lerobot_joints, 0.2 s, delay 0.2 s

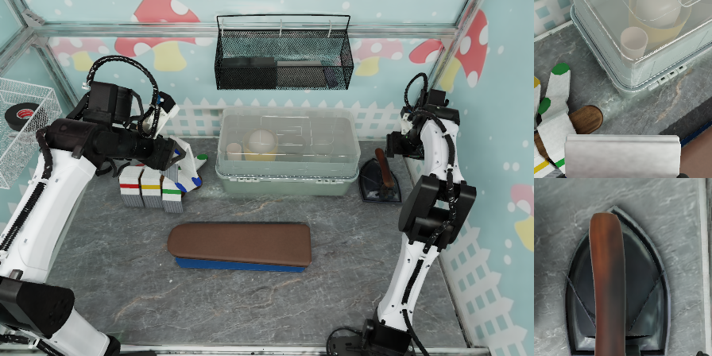R joints -21 128 126 -66 -6 -13, 493 -478 166, 39 -5 -92, -14 -99 0, 66. L joints -16 95 108 -62 16 16, 396 146 326, 53 -43 -73, -61 -80 3, 55. Camera -114 -30 871, 61 -6 -79, -7 -100 2
{"right_j1.pos": -21.3, "right_j2.pos": 127.9, "right_j3.pos": 126.1, "right_j4.pos": -65.7, "right_j5.pos": -6.1, "right_j6.pos": -12.7, "right_grip.pos": 71, "left_j1.pos": -16.2, "left_j2.pos": 94.9, "left_j3.pos": 108.5, "left_j4.pos": -62.4, "left_j5.pos": 15.6, "left_j6.pos": 15.6, "left_grip.pos": 58}

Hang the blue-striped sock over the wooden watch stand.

{"right_j1.pos": -21.3, "right_j2.pos": 127.9, "right_j3.pos": 126.1, "right_j4.pos": -65.7, "right_j5.pos": -6.1, "right_j6.pos": -12.7, "right_grip.pos": 71, "left_j1.pos": -15.4, "left_j2.pos": 100.9, "left_j3.pos": 113.6, "left_j4.pos": -50.4, "left_j5.pos": 1.7, "left_j6.pos": 1.8, "left_grip.pos": 15}
